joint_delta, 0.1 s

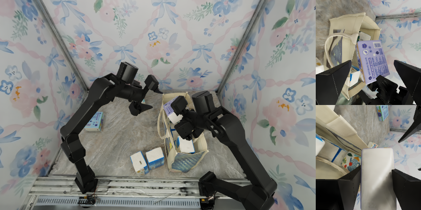R joints 34 65 89 -65 -4 -106, 231 -136 362, 59 48 -65, 35 57 74, 41. L joints -42 103 131 -68 22 -78, 289 -35 399, 29 -75 -60, 31 -52 80, 84. Camera -126 -51 867, 63 1 -77, 3 -100 1

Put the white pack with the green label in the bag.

R487525540442479587459 L515496495489489522502
